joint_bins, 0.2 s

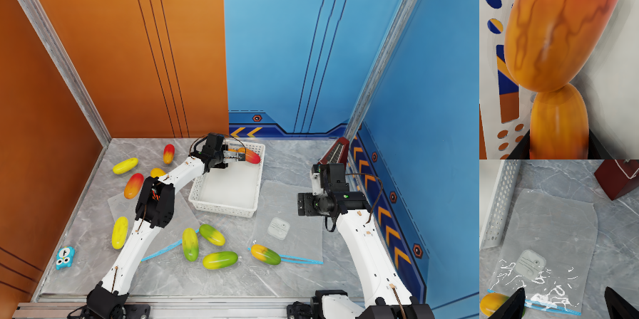R joints 1 66 59 -53 0 -1, 282 -296 189, 51 1 -86, 4 -100 1, 81. L joints -27 159 138 -20 -3 73, 630 -1 36, 71 -29 -64, -67 1 -74, 50. Camera -136 -58 890, 65 -1 -76, 0 -100 1

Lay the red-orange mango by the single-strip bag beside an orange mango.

128 128 128 128 128 128 221 127 119 121 126 128 127 118
